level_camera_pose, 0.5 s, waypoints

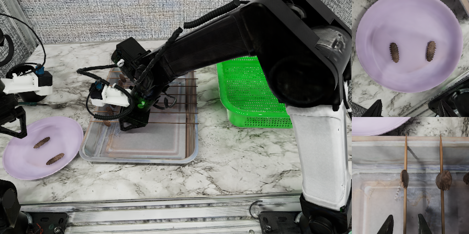R -147 455 383, -53 85 2, 5 1 100, 26. L -369 371 313, 0 100 -2, 70 -1 -71, 63. Camera 500, -2 75 66, 100 2 0
R463614346447585502505501600026 L408593328500600498570499429063

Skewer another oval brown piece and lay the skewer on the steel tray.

R465597348438578507505495600026 L408593328500600498598499481055
